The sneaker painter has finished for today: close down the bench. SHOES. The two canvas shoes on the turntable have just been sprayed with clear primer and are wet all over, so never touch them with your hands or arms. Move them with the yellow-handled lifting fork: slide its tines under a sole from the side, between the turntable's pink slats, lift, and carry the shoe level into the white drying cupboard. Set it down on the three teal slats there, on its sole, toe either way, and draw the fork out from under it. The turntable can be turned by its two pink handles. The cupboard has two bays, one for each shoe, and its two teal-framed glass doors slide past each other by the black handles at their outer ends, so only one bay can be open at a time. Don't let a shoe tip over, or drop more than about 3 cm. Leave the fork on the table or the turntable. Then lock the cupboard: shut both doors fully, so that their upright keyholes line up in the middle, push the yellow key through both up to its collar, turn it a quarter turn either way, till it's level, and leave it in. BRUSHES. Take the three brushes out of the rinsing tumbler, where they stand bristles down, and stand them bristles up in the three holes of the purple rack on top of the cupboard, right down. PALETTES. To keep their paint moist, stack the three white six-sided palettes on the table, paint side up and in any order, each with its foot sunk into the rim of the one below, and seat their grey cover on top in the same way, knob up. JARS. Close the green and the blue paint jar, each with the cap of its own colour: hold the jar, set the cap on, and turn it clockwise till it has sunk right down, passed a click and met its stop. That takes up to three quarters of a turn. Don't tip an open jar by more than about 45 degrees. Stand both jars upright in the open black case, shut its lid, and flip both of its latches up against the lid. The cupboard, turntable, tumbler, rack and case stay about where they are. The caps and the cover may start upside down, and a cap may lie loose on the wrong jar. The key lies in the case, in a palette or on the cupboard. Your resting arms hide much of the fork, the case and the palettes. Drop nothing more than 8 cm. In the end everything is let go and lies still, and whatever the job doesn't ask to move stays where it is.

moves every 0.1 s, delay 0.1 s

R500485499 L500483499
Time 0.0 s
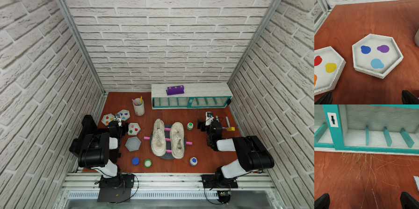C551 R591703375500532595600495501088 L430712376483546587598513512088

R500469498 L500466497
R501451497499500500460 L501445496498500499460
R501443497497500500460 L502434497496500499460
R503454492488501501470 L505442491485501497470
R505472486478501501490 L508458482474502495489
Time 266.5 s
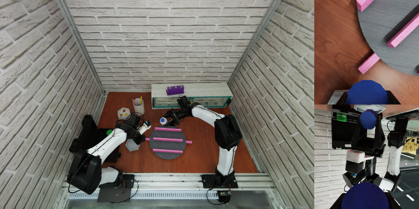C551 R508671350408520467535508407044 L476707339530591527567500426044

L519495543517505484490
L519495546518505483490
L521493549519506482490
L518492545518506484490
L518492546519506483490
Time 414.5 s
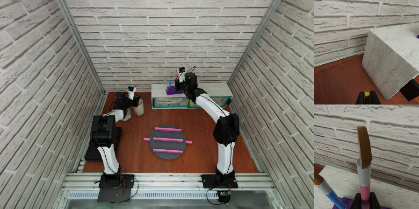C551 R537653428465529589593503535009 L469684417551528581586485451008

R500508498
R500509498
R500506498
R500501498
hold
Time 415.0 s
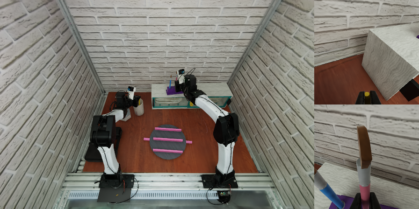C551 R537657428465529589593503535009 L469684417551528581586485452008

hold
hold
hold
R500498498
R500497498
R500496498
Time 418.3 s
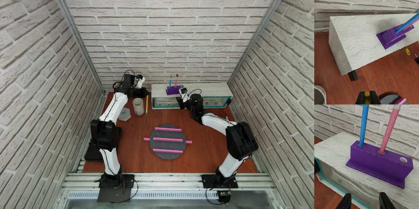C551 R541670404454522586586486549034 L488662403555562555583459462008

R489489476519489493500 L513511472482499498492
R488493474519487492500 L517516470479500498492
R488493472520486491500 L519520469477500498492
R490494475517488493500 L515516473480500498492
R489494472518488492500 L518518469478500498492
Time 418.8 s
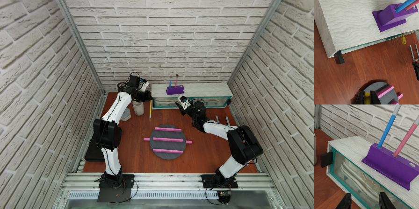C551 R539672394443513581576469558034 L494668394556572541583451472008

R488494470520486492500 L520517466476500497492
R490496473517488493500 L517512471480500497492
R490497472518487492500 L521514468478501497492
R489497469520487491500 L522516465476500496492
R491497473517489493500 L517511470479500496492
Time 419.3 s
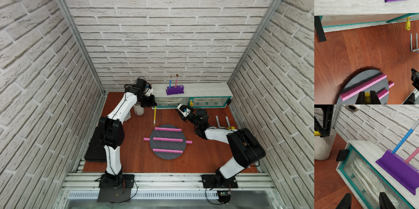C551 R537674384433506574563453562034 L502676385557579524582446483008

R490498471518488492500 L519514467477501496492
R489499468519486491500 L521515465475500497492
R491499473516489492500 L517511470479500497492
R490501470517487492500 L520512466477501497492
R490502468519486491500 L521512463475500496492
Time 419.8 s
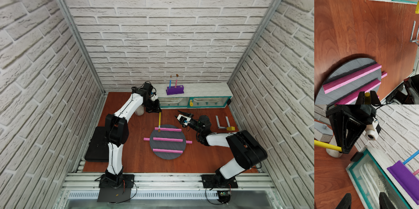C551 R535676373423502564549437561034 L510684377558581505581442495008

R491503472516489492500 L517509469478500497492
R491504469517488491500 L519511466476500497492
R490503466519486491500 L521512464474500497492
R492503472515489493500 L515506470479500497492
R492505473515489492500 L513504473481500497492
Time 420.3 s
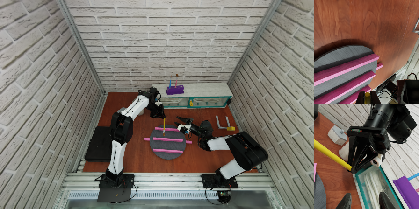C551 R533679362414501552533423555034 L518691368560579487580441507008

R492504473515489493500 L509499477483499497492
R493506472514489492500 L508499478484499498492
R494505480511492494500 L505498481486499498492
R494504484510493495500 L504495484489500499492
R495505485508494495500 L501493486491500499492
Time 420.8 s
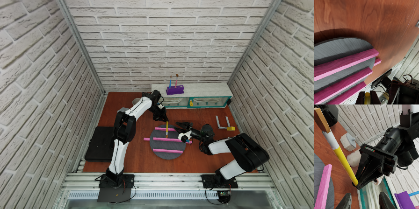C551 R530680353409501541520413546034 L522694364561576478579440514008

R495506485507494495500 L500492488492499499492
R496506486506494496500 L499493488492499499492
R496506488505495496500 L499493488492499499492
R496507488504495496500 L499494489494500499492
R496507489504495496500 L499495492496500500492
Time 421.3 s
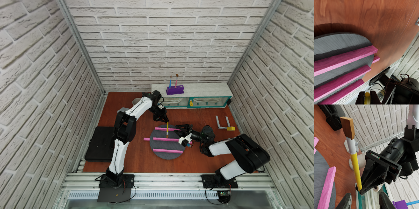C551 R529681348407502536514409540034 L522693362562575475579440516008

R496507489504496496500 L499496495
R497507492502497497500 L499497497
R498507494501498498500 L500497499
R498506497 L500497500
R498505498 L500497500
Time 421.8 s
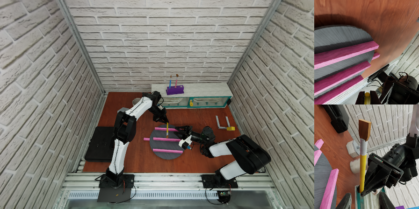C551 R529681346405502533510407536034 L522692360562574472579441519008

R498506499 L500497500
R498506499 L500498500
R498506499 L500498500
R499505499 L500497501
R500504500 L500498501
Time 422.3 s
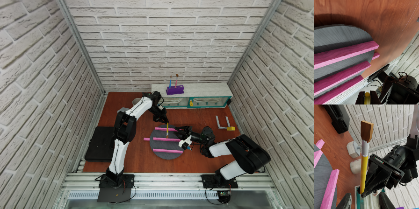C551 R528681345405502532510407536034 L522692360562574472579441519008

R500503500 L500498501
R500502500 L500498501
L500498501
hold
hold
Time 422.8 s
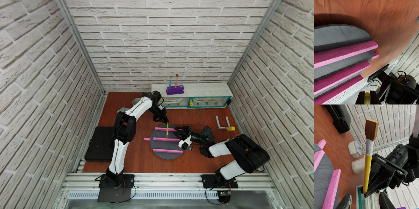C551 R528682345405503532509407536034 L522692360562574473579441518008

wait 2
R491499504497502499500
R483499508494504499500
R480497511494505499500
R484495516495506500500
R488497517496506500500
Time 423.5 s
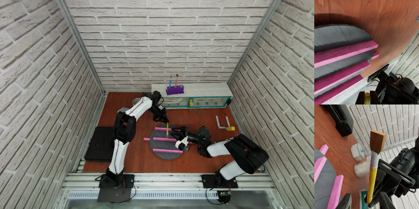C551 R523683345405506531507408539034 L522692360562574473579441518008

R490499515496505500500
R492500513496504500500
R493500511497504500500
R492499511498503500500
R491499511498503501500
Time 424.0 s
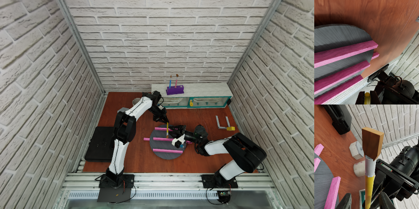C551 R519683347406507533508409541034 L522692360562574473579441518008

R491499511498503501500
R494498510498502501500
R496496508
R498495508
R499497507
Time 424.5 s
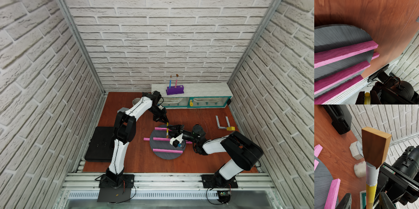C551 R517683348406507534508410542034 L522692360562574473579441518008

R499497507
R499497507
R499497506499502501466
R500499504499502500466
R501500502500501500487
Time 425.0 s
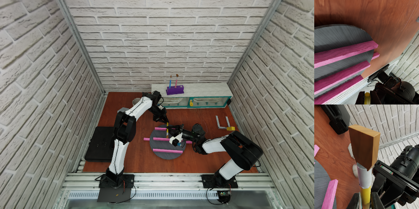C551 R516682349406507534509410542011 L522692360562574473579441518008

R501501502500501500493
R501501502500501500493
R500500502500501500493
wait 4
L500500499499500499527
L500500499499500499527
L500500499499500499519
R500499497
